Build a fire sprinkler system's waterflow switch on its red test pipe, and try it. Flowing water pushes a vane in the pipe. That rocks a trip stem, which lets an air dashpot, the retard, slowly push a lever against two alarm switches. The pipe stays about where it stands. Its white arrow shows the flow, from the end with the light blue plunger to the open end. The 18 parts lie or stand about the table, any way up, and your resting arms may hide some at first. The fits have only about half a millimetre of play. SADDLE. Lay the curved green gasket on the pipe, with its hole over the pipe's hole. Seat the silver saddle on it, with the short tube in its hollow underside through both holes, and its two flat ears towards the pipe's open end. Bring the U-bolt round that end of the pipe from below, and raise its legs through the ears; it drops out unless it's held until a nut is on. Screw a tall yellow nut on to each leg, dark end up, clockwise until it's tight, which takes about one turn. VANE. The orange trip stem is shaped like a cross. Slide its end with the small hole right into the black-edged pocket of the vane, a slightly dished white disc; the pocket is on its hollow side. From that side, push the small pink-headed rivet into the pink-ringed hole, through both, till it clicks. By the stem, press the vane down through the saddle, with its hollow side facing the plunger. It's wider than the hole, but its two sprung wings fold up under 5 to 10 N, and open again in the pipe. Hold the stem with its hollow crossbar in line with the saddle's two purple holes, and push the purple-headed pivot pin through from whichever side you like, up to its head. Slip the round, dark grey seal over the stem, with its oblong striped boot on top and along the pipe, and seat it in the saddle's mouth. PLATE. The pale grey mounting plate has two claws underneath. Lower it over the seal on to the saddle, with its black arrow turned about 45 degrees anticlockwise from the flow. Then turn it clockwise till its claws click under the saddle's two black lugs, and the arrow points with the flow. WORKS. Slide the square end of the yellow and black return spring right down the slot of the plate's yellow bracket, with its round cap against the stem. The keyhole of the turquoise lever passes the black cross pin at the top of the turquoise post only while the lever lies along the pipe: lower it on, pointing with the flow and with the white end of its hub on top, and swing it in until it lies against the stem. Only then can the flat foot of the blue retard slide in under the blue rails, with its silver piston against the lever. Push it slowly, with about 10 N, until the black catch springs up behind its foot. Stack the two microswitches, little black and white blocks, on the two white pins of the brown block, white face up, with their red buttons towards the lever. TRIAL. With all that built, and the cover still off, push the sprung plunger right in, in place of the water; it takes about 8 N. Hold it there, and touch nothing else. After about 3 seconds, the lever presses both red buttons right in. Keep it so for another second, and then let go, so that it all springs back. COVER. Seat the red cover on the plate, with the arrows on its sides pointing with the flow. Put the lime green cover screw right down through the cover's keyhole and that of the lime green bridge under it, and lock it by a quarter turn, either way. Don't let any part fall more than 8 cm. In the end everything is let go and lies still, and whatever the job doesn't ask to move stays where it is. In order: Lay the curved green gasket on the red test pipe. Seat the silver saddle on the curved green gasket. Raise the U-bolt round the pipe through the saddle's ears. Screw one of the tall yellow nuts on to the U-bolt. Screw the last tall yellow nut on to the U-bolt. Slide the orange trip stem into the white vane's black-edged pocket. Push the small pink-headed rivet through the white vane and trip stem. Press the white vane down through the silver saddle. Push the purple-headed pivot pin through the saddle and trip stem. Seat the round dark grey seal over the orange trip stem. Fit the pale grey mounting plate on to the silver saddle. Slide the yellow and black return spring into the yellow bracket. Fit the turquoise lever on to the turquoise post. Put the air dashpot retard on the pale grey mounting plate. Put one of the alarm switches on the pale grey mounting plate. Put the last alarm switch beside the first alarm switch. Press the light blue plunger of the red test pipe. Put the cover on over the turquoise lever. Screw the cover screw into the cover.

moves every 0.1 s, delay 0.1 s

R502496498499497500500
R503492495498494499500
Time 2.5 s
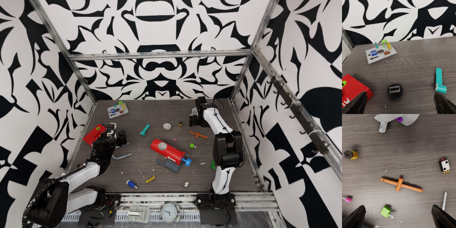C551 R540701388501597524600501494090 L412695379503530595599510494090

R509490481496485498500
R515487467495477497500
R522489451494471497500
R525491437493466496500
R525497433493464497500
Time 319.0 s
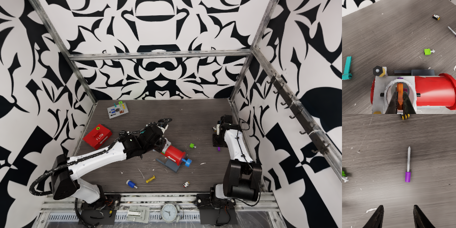C551 R565705356504598520600497491039 L484685356538572558583502444006

R515518502500502494500
R514514504501501494500
R513510504501501494500
R511507502501501495500
R510506502500501495500
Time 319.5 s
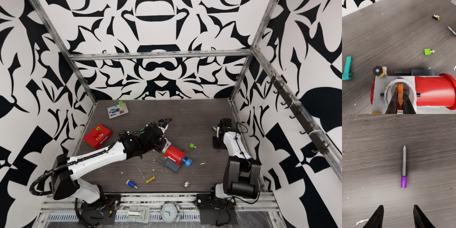C551 R568712357508598519599494489039 L484685356538572558583502444006

R510507501500501495500
R509508500499501495500
R509509500499501495500
R508507500500501496500
R507504500500501496500
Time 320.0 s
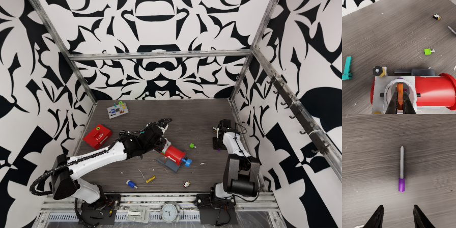C551 R569715357511598519599492489039 L484685356538572558583502444006

R506502500500501497500
R506500501500501497500
R506500500500501497500
R506500500
R506500500
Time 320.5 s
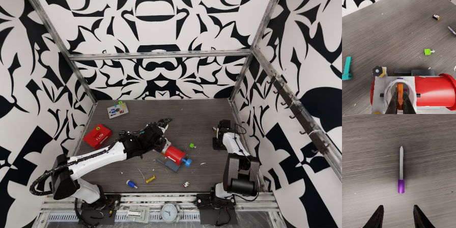C551 R569716357511598519599491489039 L484685356538572558583502444006

R505500499
R504500499
R502500499
hold
hold
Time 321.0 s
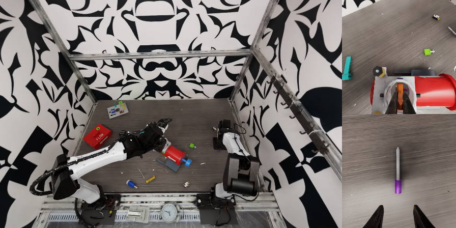C551 R570715357514597519599488488039 L484685356538572558583502444006

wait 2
R502507500500500504500
R504513502501500508500
R503520503501500511500
R499521506502499512500
R495516508504498511500
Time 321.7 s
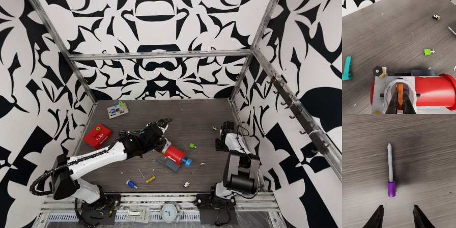C551 R574720356510598517599493485039 L484685356538572558583502444006

R493512509504497508500
R493509509504497505500
R493508509503497504500
R494507507502498503500
R494507506502498503500
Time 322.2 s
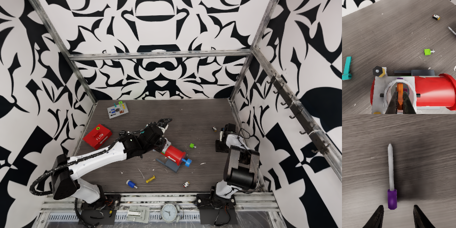C551 R574725357504598519599499485039 L484685356538572558583502444006

R494507505502498503500
R494509505502498503500
R494506505502498503500
R494503505502499503500
R494500505502499503500
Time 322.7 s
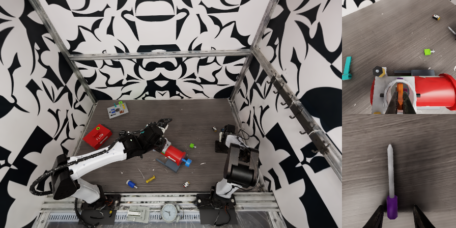C551 R574728358504598519599499486039 L484685356538572558583502444006

R494500504502499503500
R494500504502499503500
R494500504502499503500
R494500504502499503500
R494500504502499503461
R494500504502499503461
R495500504501499502483
R495500502501499502489
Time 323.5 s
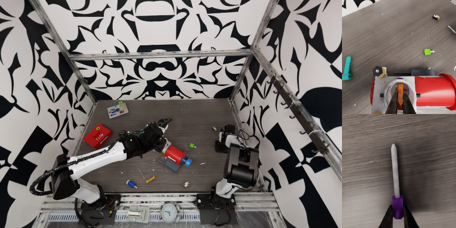C551 R573728358503598520599500486012 L484685356538572558583502444006

R497500502500499502489
R498500501500500501489
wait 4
R500494500
R500488500
R498481501503494501490
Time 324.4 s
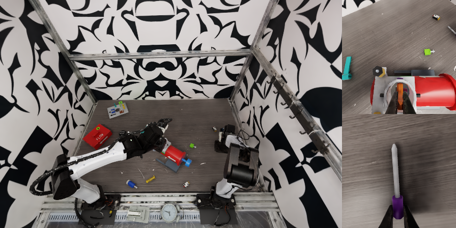C551 R573728358501598520599501486012 L484685356538572558583502444006

R497475503507489500490
R487468508514478500490
R478463512520469500490
R468465513523463499490
R461469513525460499490
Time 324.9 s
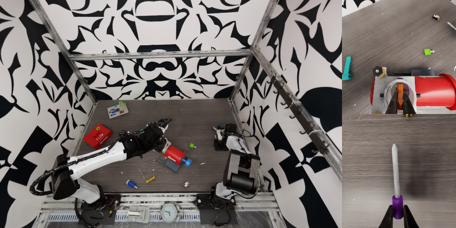C551 R569721361494595531600504506012 L484685356538572558583502444006

R456471515526458497490
R454469518529458496490
R453468520531458495490
R452468521532459495490
R452468521534460494490
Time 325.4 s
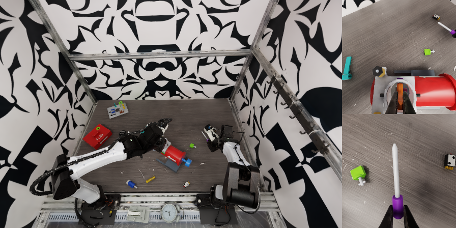C551 R553713365475583549585494553012 L484685356538572558583502444006

R451468520535461494490
R452467520537462494490
R452465520538463494490
R452466520540464493490
R452469518540465493490
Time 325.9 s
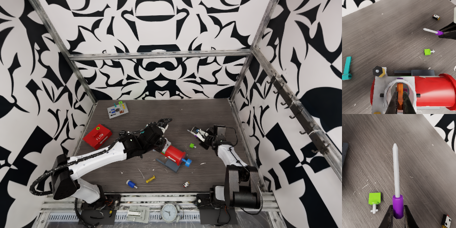C551 R534705372453565559552466579012 L484685356538572558583502444006

R452473516540466493490
R454473515541467493490
R455472514543467494490
R456472512544468494490
R458472510545469495490
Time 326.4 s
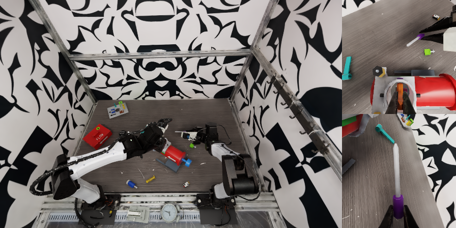C551 R516701377431545557515432572012 L484685356538572558583502444006

R459470510547470496490
R464470509547472497490
R469471507546474498490
R479475503539480499490
R487478501531485499490
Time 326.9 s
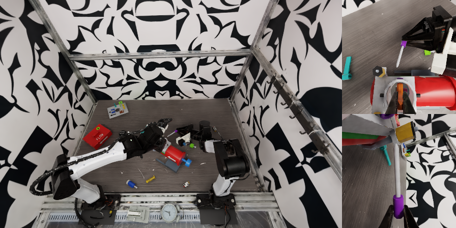C551 R503699380414526545492408538012 L484685356538572558583502444006

R493480500522491500490
R495482501516495500490
R497486502511497501490
R498489503508499500490
R499491503506499500490
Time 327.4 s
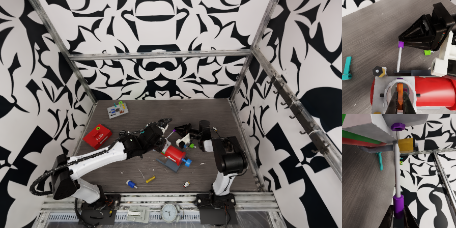C551 R500696379410518540489402519012 L484685356538572558583502444006

R499491503505500500490
R499492503504500500490
R499494502
R499495501
R500497500
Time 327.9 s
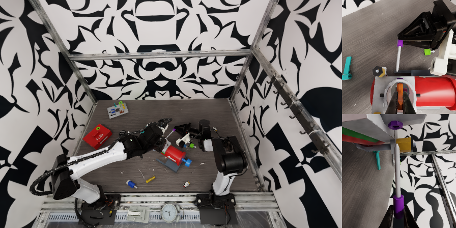C551 R500694380410517540488402515012 L484685356538572558583502444006

R500497500
R500497500
R500497500
R501497501
R501498501
R501498501
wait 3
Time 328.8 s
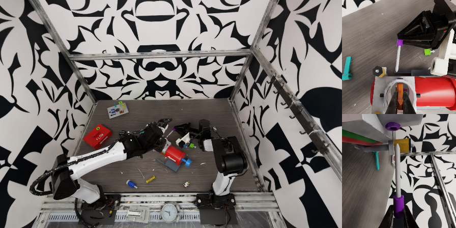C551 R500693380410516540488402514012 L484685356538572558583502444006

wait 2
R500502499499497500490
R499502498499493500490
R497503497500491500490
R496506493499489499490
R497511492497491499490
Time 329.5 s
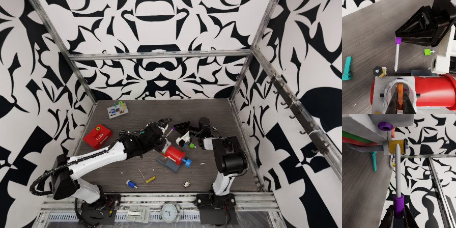C551 R499691380408515537488401510012 L484685356538572558583502444006

R498514492495494499490
R498515492495496500490
R498514493495497500490
R498513493496497500490
R499513494496497500490
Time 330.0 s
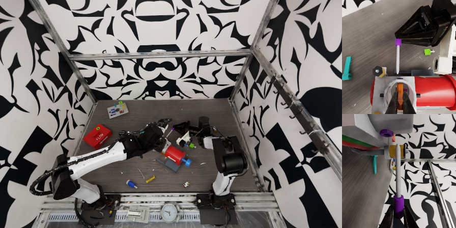C551 R498691379407516533487401509012 L484685356538572558583502444006

R500513494496498500490
R500513494496498500490
R499513494496498500490
R499513494496498500490
R500511495496498500490
R500506497
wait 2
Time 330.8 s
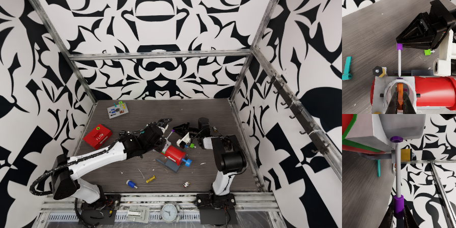C551 R498694378406517530487402512012 L484685356538572558583502444006

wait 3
R500501499
R499501498500501500490
R499500498
R499498499
R500497500502502500490
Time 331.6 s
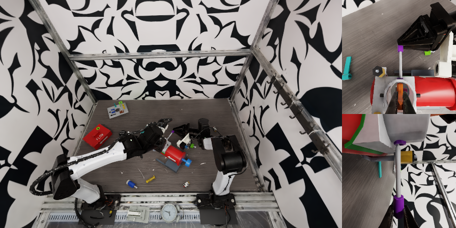C551 R498695377406517530486402513012 L484685356538572558583502444006

R499497500
R499497499
R498497498
R498497497
R497497496
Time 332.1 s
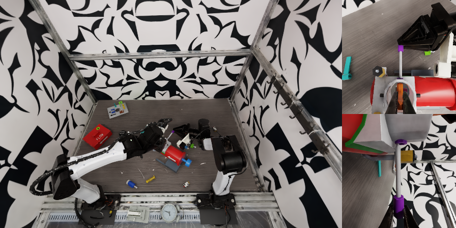C551 R498695377406516531487402512012 L484685356538572558583502444006

R496496495
R495496494
R494495493
R493493492
R493493492
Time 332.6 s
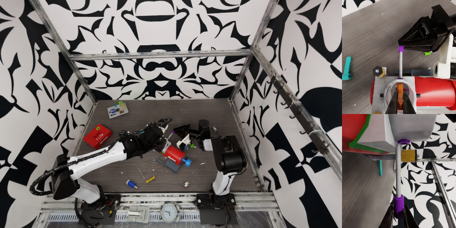C551 R499696377407517533486402513012 L484685356538572558583502444006

R492493491
R491494490
R490494489
R489494488
R489494488500497500490
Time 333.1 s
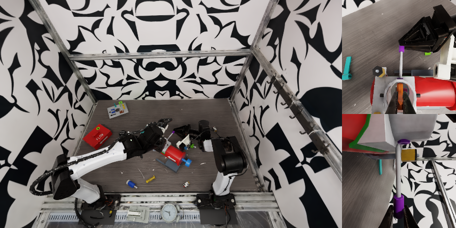C551 R499695377408517535486402512012 L484685356538572558583502444006

R489494489500496500490
R489494489500496500490
R489494488500495500490
R489494488500495500490
R491494489500495501490
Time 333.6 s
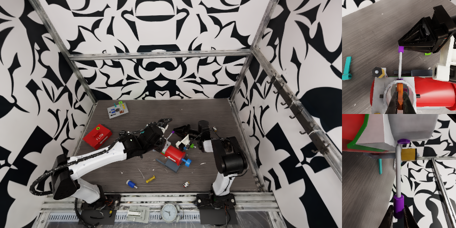C551 R498695376408518536486402512012 L484685356538572558583502444006

R493495490500495501490
R494495491500495502490 L501498501
R495495491500495502490 L501498501
R495496491500495502490 L501498501
R495496491500495502490 L501498501
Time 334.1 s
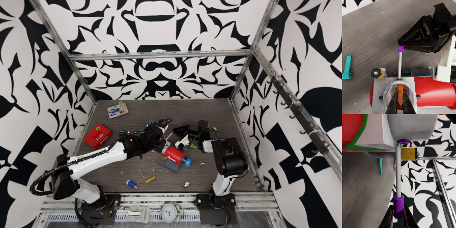C551 R498695376409519537485402512012 L484685356537573558583502444006

R495496491500495502490 L501499501
R494496491500495502490 L501498501
R494496491500495502490 L501498501
R495496492500495502490 L502499501
R495496492500495502490 L502499500
R494496491500495502490 L502499500
R496496494500495502490 L501499501
R497496496500495502490 L501499501
R498496498500495502490
R500496500500495502490 L502499500
R501496501500495502490
R502496503500495502490
R503496505500495502490
R504496507500495502490
R505497509500495502490
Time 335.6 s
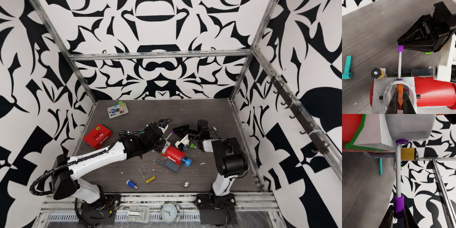C551 R497694376408519534484402512012 L484685356537573558583502444006

R507501513
R508502516499499501490
R510502518499499500490
R511501519
R512501521500501500490
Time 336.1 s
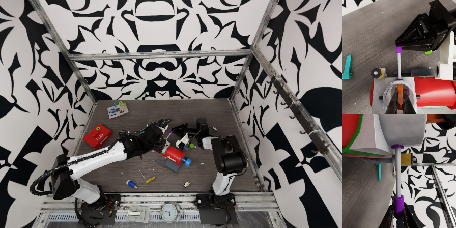C551 R496694376405518527485402512012 L484685356537573558583502444006

R512501519
R511501518
R511501516501504500490
R511500516501504500490
R511501515501505500490
R511500515501505500490
R511500515501505500490
R512500515501505500490
R511500514501505500490
R511500513501505500490
R510500513501505500490
R510500512501505500490
R509500511501505500490
R509500511501505500490
R509500511501505500490
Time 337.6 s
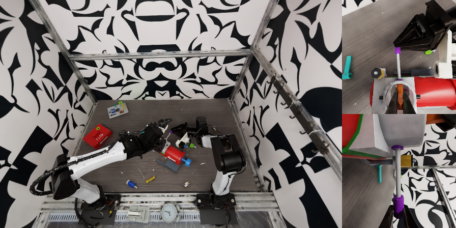C551 R495694376404519523484402513012 L484685356537573558583502444006

R510500512501506500490
R512500514502507500490
R510500513501506499490
R509500512501505499490
R507500511501505499490
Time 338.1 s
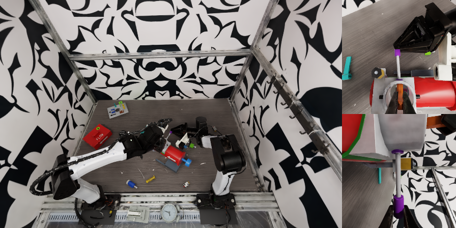C551 R495694376404518523485402513012 L484685356538572558583502444006

R505500509501504499490
R502500507 L498501499
R500500505 L498501499
R499500504 L498501499
R499500503 L498501499
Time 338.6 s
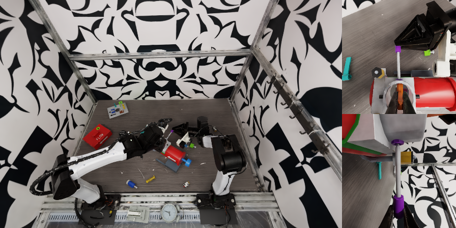C551 R497694378405518527485402513012 L484685356538572558583502444006

L498501499
R499502500 L498501499
R499502499 L498501499
R500502499 L498501499
R500502499 L498501499
R500502499 L498501499
R500502499 L498501499
L498501499
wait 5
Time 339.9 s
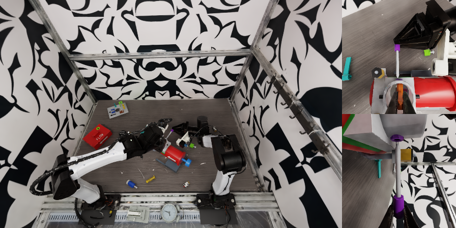C551 R497694379406519528484402512012 L484685356538572558583502444006

R501501499
R501501498
R501500498
R501500497
R501500497
R501500496
R501500496
R500500495
R500500495
R499500494
R499500494
R499500494
R500499494
R500499494
R500498495
R500497495
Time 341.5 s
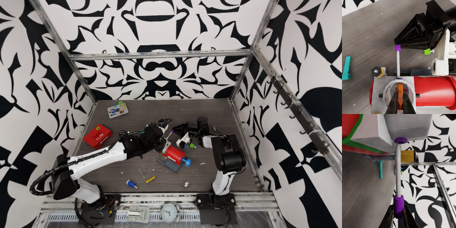C551 R497695378406519527484402513012 L484685356538572558582502443006

R499496495
R499496495
R499495495
R499494496
R499494496
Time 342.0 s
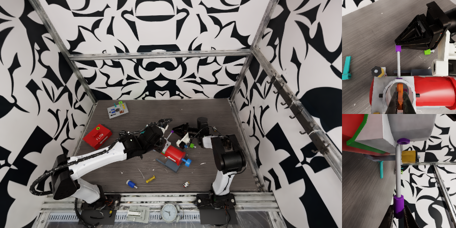C551 R497696378406519528484402513012 L484685356538572558582502443006

R498495496
R498495496
R498496496
R497497497
R497499497
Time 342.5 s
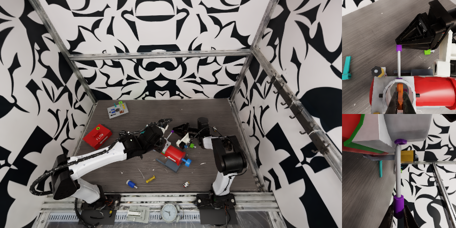C551 R497694377406519529484402513012 L484685356538572558582502443006

hold
R502501501
R502501502
R502501502
R502501502
R502501501
R501501501
R500501500
R499501499
R499501499
R499501498
R499501498
R499501498
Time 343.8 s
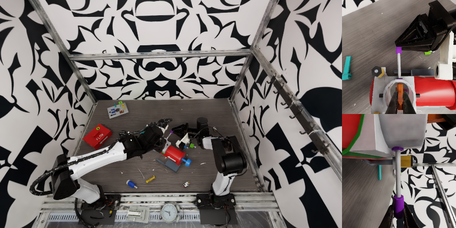C551 R496694376406518527484402512012 L484685356538572558582502443006

R499501497
R499502497
R498502496
R498502495
R497501495
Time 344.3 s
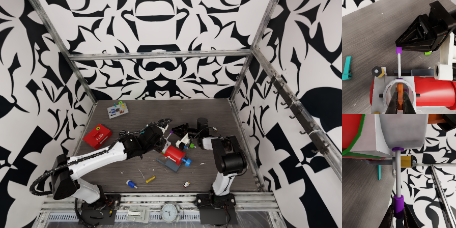C551 R496694376406518528485402511012 L484685356538572558582502443006

R497501494
R497502494
R497501494
R498501495
R499501496
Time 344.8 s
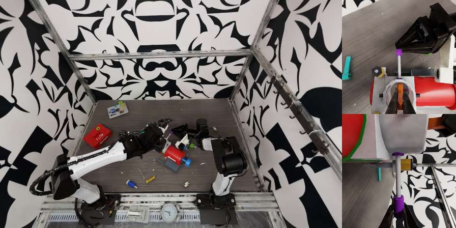C551 R495694375406518528485402511012 L484685356538572558582502443006

R499501497
R499501497
R499502497
R499502498
R500502499
